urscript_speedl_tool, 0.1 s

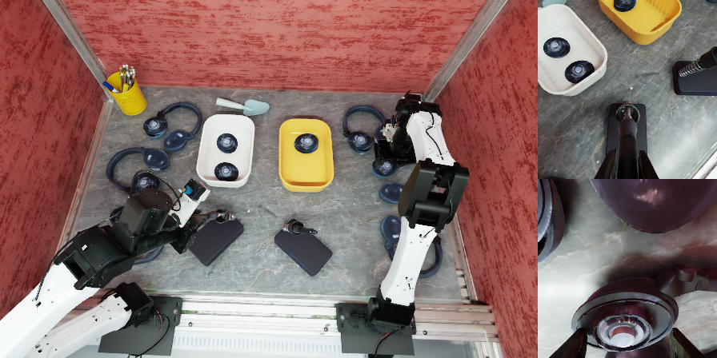R 381 859 457, 4 100 -6, 100 -4 0, 60. L -151 680 224, 47 73 50, 74 -1 -68, 16. Camera 901, 1 90 43, 100 -1 0

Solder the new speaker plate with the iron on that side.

speedl(in_tool([-0.037, -0.052, -0.179, 0.02, 0.43, -0.20]), a=5) # right
rq_move(160) # right
speedl(in_tool([0.002, 0.004, -0.002, -0.03, 0.02, 0.00]), a=5) # left
rq_move(255) # left
